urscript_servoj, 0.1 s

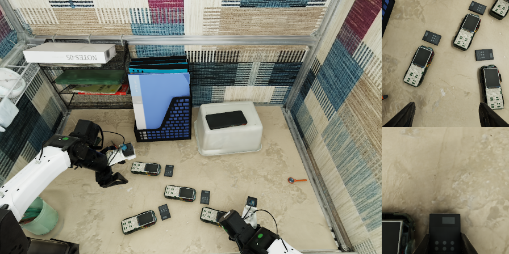R joints 46 48 12 -33 30 52, 169 -251 23, 57 -13 -81, -20 -98 2, 34. L joints -7 79 63 -56 30 59, 277 184 163, 18 -53 -83, -94 -34 1, 74. Camera -101 -67 879, 64 3 -77, 6 -100 1
servoj([0.8056, 0.8439, 0.2127, -0.5753, 0.5306, 0.8998]) # right
rq_move(157) # right
servoj([-0.1254, 1.3792, 1.0967, -0.9814, 0.5307, 1.0238]) # left
rq_move(43) # left

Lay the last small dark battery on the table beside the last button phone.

servoj([0.8037, 0.8542, 0.2063, -0.5596, 0.5290, 0.8986]) # right
rq_move(177) # right
rq_move(40) # left
